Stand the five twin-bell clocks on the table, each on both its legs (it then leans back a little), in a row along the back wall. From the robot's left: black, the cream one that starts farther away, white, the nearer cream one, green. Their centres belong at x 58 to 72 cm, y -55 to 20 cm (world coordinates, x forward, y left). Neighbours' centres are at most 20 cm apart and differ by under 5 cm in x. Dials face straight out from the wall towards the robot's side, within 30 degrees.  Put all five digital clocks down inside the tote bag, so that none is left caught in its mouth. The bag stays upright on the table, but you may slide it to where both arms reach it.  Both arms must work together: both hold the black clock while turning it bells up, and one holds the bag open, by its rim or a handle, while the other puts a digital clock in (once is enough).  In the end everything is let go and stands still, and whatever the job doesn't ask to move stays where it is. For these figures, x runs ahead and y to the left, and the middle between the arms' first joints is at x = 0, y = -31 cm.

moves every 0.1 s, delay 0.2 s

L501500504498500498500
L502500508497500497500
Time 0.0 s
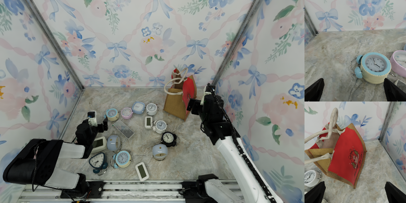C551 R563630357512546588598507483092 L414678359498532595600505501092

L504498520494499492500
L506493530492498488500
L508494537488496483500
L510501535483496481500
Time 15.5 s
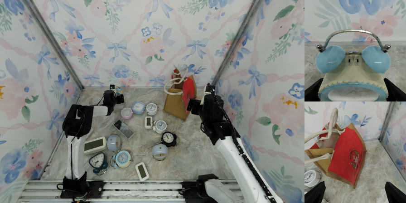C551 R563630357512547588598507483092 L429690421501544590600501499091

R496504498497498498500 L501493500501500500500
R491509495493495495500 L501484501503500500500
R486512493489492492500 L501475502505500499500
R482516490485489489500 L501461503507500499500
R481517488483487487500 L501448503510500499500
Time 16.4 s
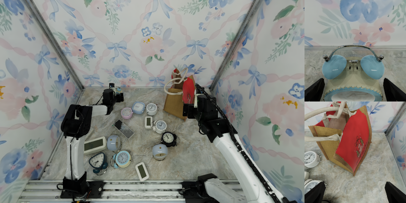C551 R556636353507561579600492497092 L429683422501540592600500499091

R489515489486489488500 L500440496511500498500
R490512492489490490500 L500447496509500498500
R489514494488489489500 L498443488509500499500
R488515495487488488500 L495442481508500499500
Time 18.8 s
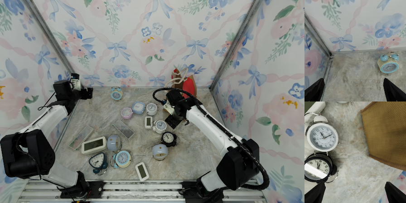C551 R535659349509593534568469566092 L391642391496544590599511500091

R491510493488489493500 L495500457492505499500
R487510496487488492500 L492501450491505499500
R490510495489490494500 L494499459494504499500
R491511494488490493500 L498499458494504498500
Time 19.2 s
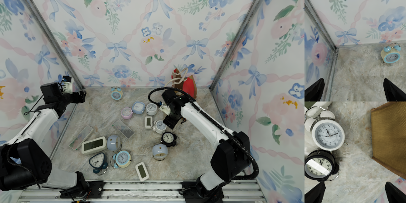C551 R532662350512595528560471574092 L385640381495549587599512499091

R491510494487489493500 L502502455493505497500
R486511498486487492500 L499503447492505497500
R490511495487490493500 L501502457494504497500
R492513492486490493500 L506502457495505497500
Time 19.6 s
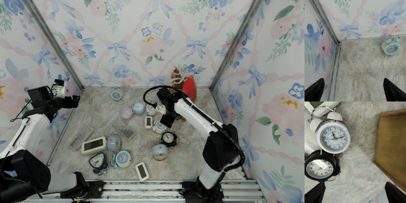C551 R528664352514596522551474582092 L380639371496553585599512498091

R492513491485489493500 L510505455494506495500
R488514493485487492500 L509505446493505495500
R491513491487490493500 L509502457495504495500
R493515488486490493500 L516503457496505495500
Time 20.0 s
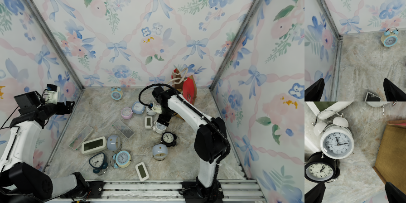C551 R523667354517597516543478588092 L378637359496556583599511497091

R494517488485490492500 L519507455495505493500
R493519490484490492500 L519508449495505493500
R495517489485492493500 L518505459496505494500
R499517486486493493500 L521505464497505494500
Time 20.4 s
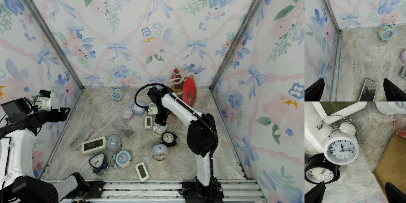C551 R519672355520597510534483593092 L377636347498558581600509497091

R501515485487494494500 L522508469497505493500
R501514486488495494500 L521508469497504493500
R500515486488496495500 L520506472498504493500
R500513486488496495500 L520506476499504494500
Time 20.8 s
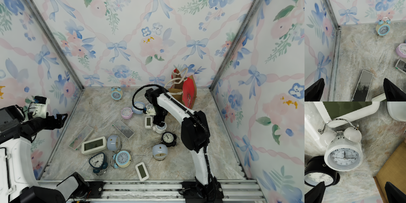C551 R518676356524597504528489595092 L379636338499560580600507496091

R501511486489497495500 L519507479499504494500
R502509486490497495500 L518507482499504494500
R503509486490498496500 L517505483499503494500
R503510486490498496500 L517505484499503495500
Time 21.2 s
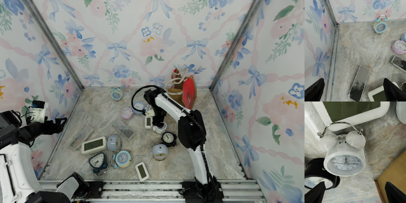C551 R517680356526597501526492596092 L381636332501560580600505495091

R503511486490498496500 L517505484499503495500
R504509487491498496500 L516505485500503495500
R504507487491498496500 L515506488500503495500
R504505487492498496500 L514506491500503495500
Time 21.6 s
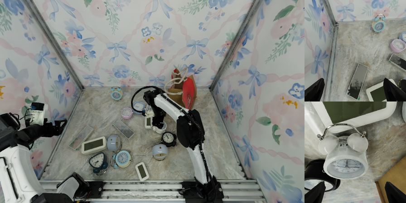C551 R516682356527596499525494597092 L382635330502560580600504495091

R504504487492499496500 L514505493500503495500
R504504487492499496500 L513504493500503496500
R504504487492499496500 L512504493500503496500
R504504487493499497500 L510504494500502497500
